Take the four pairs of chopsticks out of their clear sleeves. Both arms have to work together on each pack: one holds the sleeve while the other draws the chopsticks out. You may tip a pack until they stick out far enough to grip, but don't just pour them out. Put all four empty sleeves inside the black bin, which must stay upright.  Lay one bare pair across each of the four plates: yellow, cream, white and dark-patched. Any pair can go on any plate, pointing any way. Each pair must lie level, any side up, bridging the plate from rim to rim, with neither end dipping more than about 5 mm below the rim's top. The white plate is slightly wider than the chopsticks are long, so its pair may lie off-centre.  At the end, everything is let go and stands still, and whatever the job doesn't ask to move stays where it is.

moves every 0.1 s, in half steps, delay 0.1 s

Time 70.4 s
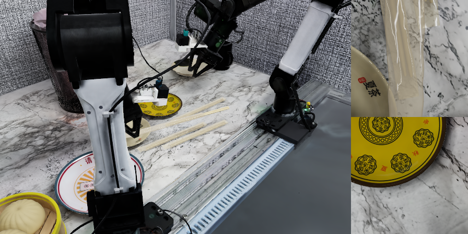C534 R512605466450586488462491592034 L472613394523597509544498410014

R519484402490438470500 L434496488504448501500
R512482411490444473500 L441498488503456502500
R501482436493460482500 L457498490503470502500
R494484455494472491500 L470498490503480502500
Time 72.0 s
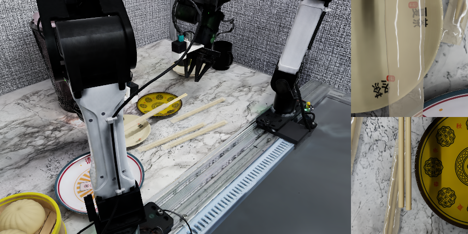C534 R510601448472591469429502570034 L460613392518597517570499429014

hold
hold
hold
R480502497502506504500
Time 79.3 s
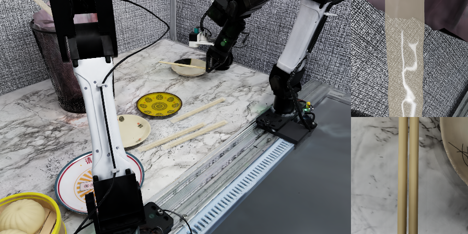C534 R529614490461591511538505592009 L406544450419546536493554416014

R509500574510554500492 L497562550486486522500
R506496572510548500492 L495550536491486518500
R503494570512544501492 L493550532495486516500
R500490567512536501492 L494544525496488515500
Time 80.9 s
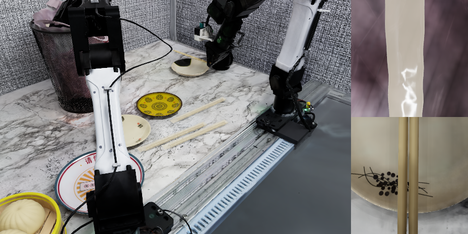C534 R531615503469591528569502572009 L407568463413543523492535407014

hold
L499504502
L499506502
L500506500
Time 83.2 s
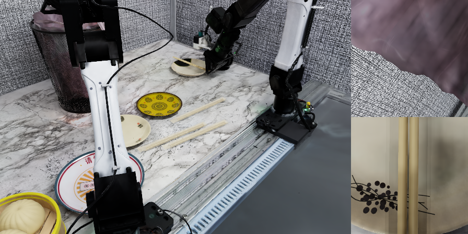C534 R531623505469591529569502572010 L411549455419547535500560420038

R507512488494500498513 L646534392506490432500
R512516481491500496500 L663572410497494430500
R523498470488500493511 L660592423496492429500
R531480458486500489511 L652592427497490430500
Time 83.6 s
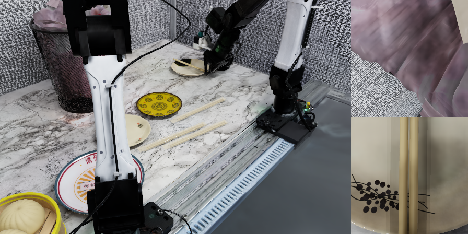C534 R531624504469591528569502572026 L432551440436568536521561424038

R527454458490492493506 L643594440499488432500
R516428465497486498500 L638600453500488433500
R505428466500460503500 L633610470499488434500
R501444458499438504500 L629616484499488434500
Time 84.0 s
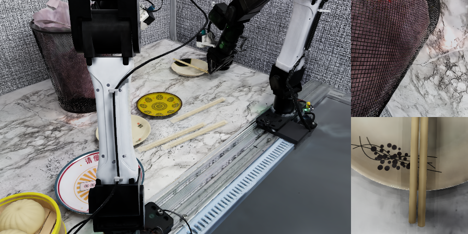C534 R535618499471593524567502574034 L455568431459586529541546422038

R509458442495420504500 L627618498502488434500
R511458428492410504500 L626616502504490435500
R512450427492408507500 L624614505504490435500
R512444427496408509500 L623610510505490434500
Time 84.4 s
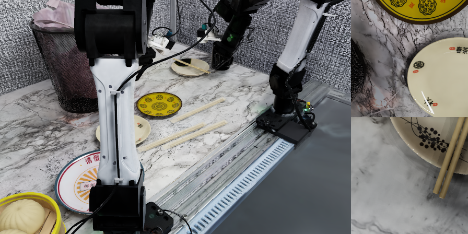C534 R537611494465593512540503592034 L472592427484596521557526422038

R515444426496408509500 L614602511503492440500
R518446423496408509500 L607602508499492444500
R519446424493412510500 L583586502497496458500
R521446426493414510500 L562574497494496468500
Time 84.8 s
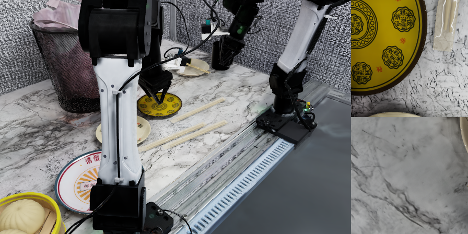C534 R539604488462592497500503600034 L487609426508598519565509425038

R518448433493424510500 L536542495496498479500
R516454442493432510500 L522518497497500488500
R507464460494456508500 L515508496496502492500
R501474478492476507500 L510506493496502495500
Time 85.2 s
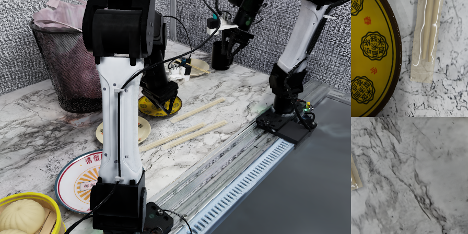C534 R542597483463592487466500594034 L492615426516597519567503426038

R496484482492488507500 L510508493495502494500
R496490482491494506500 L510508493495502494500
R497492480491496506500 L510508490494502495500
R497492480489496504500 L507506490495502496500
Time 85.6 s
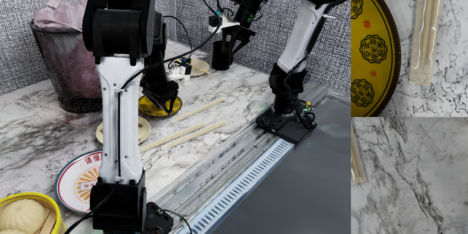C534 R542595483463592485460499592034 L492616426517597518567502426038

R497492480489498504500 L506504492
R497492480489498504500 L503502492
R498494483492498504500 L502504494
R498496489495498504500 L499502494
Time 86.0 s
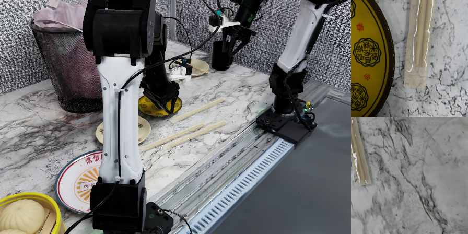C534 R542595482463591483459500591034 L493616426519597517566501425038

R498498493 L498502496
hold
hold
hold
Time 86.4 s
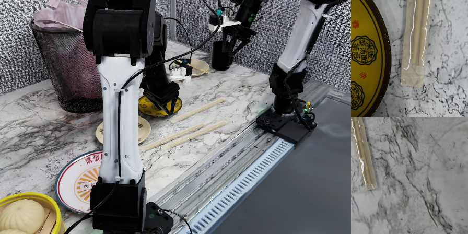C534 R542594480461590481458502591034 L493616425519597516566500425038

hold
L513502510499496502500
L527506518497492500500
L556508539497492500500
L574506561500492503500
L586508579506494502500
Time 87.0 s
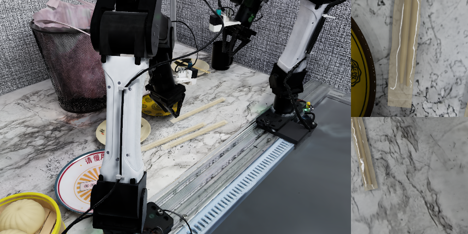C534 R542594480461590480458502591034 L499619427519597513566497425038

L586514582508496503500
L566524569508496503500
L546532559509498502500
L518532536508496503500
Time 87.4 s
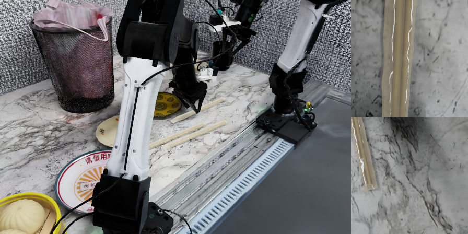C534 R542594480461590480458502591034 L515623438520597514564498424038

L502526527508496503500
L498512526510496503500
L495512524508498503500
L481512506508498503500
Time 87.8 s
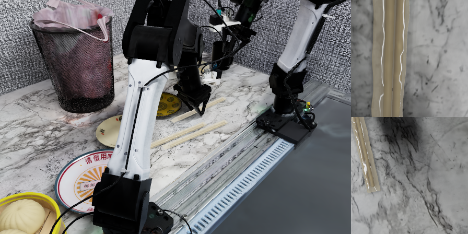C534 R542594480461590480458502591034 L517626440521597515564498423038

L467510490510500503500
L451510466508500503500
L434510445
L428512433494496508500
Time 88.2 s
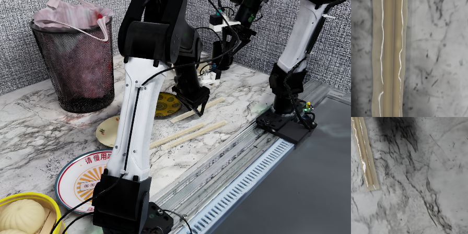C534 R541594481461590481458502591034 L515626438523595521563502422038

L432512431488494509500
L452512451488494509500
L466512465490496507500
L474512475490496507500
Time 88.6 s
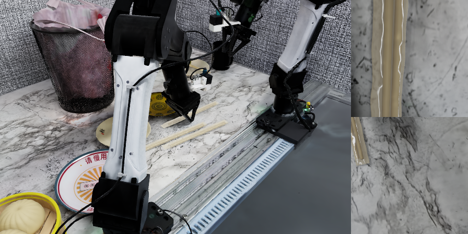C534 R541594481461590481458502591034 L509626431522595520564502423038

L475512476490496507500
L475512476490496507500
L475512476490496507500
L475512476491496506500
L477512478491496506500
L483512480492496507500
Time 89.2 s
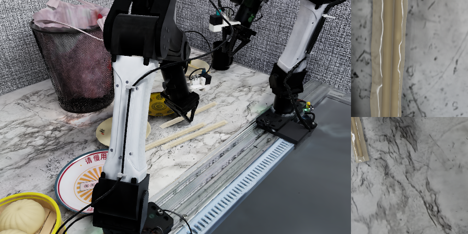C534 R541594481461590481458502591034 L508626431522596520564501423038

L483512482492496507500
L485510484492498507500
L486510482492498507500
L486510482494498505472
L488510483494498505472
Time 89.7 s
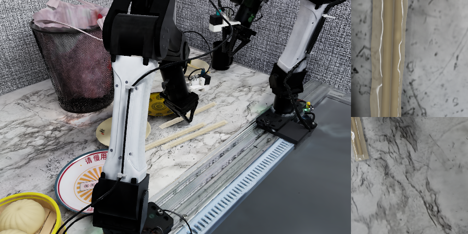C534 R541594481461590481458502591034 L507626430521596520564502424031

L490510483492498504485
L496510485492500504500
L496510485493500502500
L498510486493500502500
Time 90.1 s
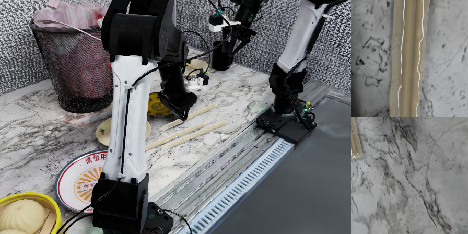C534 R541594481461590481458502591034 L506626430520596520565502424009

L496512479490500503500
L494512475486498505500
L483504452476498512500
L473496430466498519500
L458458409450498533500
L447420400441500546500
L450380427446502552500
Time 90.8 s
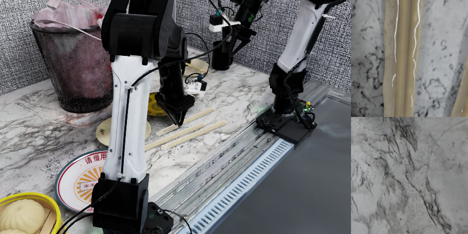C534 R542594481461590481458502591034 L501624420510599502566495425009

L456358455456504552500
L473380490473504542500
L483408510485504534500
L492448521497502520500
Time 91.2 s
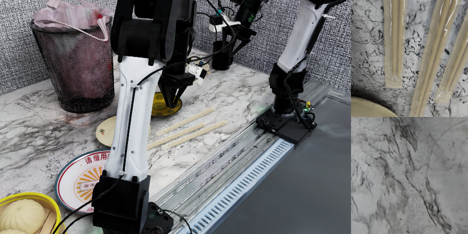C534 R542594481461590481458502591034 L496605417488598484566495425009

L501474526506502509500
L513494532515502496500
L528506556528502486500
L540526580546504472500
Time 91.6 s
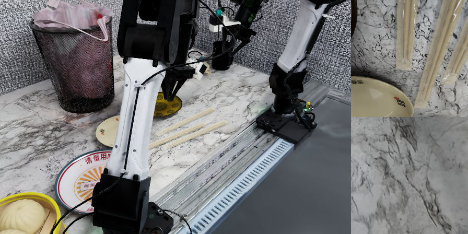C534 R542594481461590481458502591034 L495602419483597482565497424009

L546540592559506462500
R499500502500502500500 L545538584566508452500
R499500504500504500500 L540522587572508447500
R481502496 L516506562567510448500
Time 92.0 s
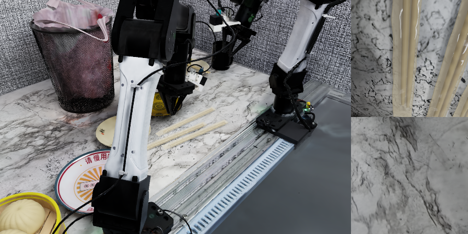C534 R541594481461590481458501591034 L497615419494599491565497424009

R464506485 L498498539559512454500
R430512457502494501500 L461476496546512462500
R405514434502486501500 L434456465537512470500
R387516410502478504500 L409436452535510476500
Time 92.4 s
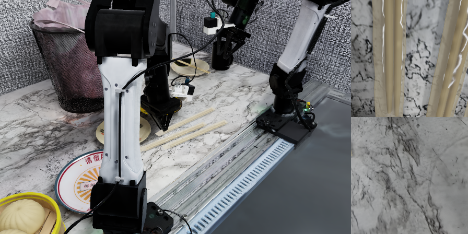C534 R535596476463590479454501589034 L490622410511599501564494424009

R380518403502476504500 L394430445533510482500
R392520401502474504500 L394444451530506490500
R402520407500474503500 L396462455525504494500
R434524428498480499500 L424474475520498497500
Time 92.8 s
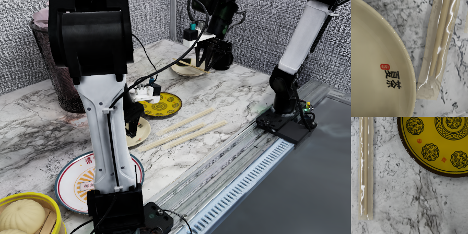C534 R517598457467590472436500577034 L470616395517598509568495427009

R456522445498482496500 L444478495520494500500
R474510475500492497500 L473476520522498501500
R482504491 L489474532522502501500
R486500502 L496474539522504501500
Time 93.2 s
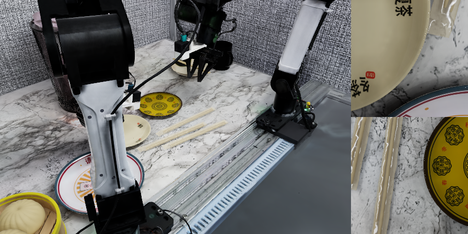C534 R512601448473591468428503569034 L461616388518598509572494430009

R485496504 L497474538522504501500
R485496504 L496474539522502501500
R485496504 L497474538522502501500
R486496502 L496476535520502500500
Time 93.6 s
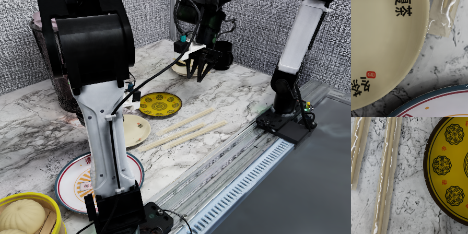C534 R512601448473591468428504570034 L461615389518598510571494430009

R492498501 L496480532514502501500
R496498499 L495486524510502500500
L495492516507500500500
L498498506
